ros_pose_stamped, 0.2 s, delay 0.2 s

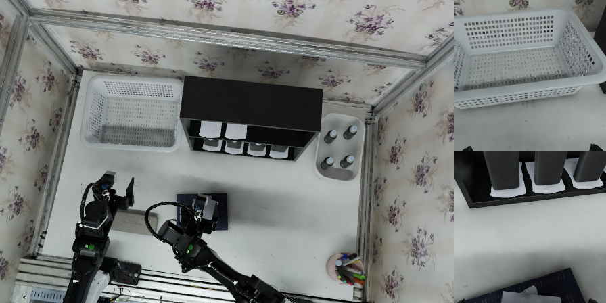R 280 28 116, 85 -9 -53, -8 -100 4, 77. L 297 301 195, 91 0 -42, 0 -100 0, 75. Camera 157 -62 1481, 22 4 -97, 20 -98 1
right_pose: {position: {x: 0.2801, y: 0.0278, z: 0.1156}, orientation: {x: 0.873, y: -0.028, z: 0.485, w: 0.036}}
right_gripper: {position: 0.0773}
left_pose: {position: {x: 0.2969, y: 0.3007, z: 0.1951}, orientation: {x: 0.843, y: 0.001, z: 0.538, w: 0.001}}
left_gripper: {position: 0.0746}

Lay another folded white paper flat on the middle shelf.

right_pose: {position: {x: 0.2407, y: 0.0366, z: 0.0820}, orientation: {x: 0.858, y: -0.068, z: 0.507, w: 0.047}}
right_gripper: {position: 0.0780}
left_pose: {position: {x: 0.2969, y: 0.3007, z: 0.1950}, orientation: {x: 0.843, y: 0.001, z: 0.538, w: 0.001}}
left_gripper: {position: 0.0740}
